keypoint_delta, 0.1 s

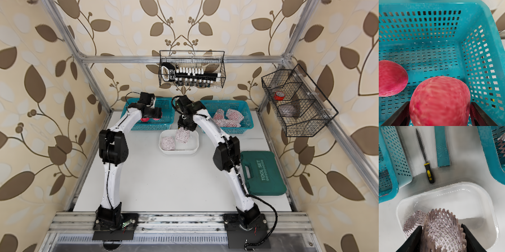R -24 738 590, -16 93 33, 92 26 -29, 48. L -225 766 720, 15 79 59, 99 -10 -13, 72. Camera 890, 0 78 63, 100 1 0

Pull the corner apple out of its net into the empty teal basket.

R494521502530514490514496499 L501494512473500515493488506
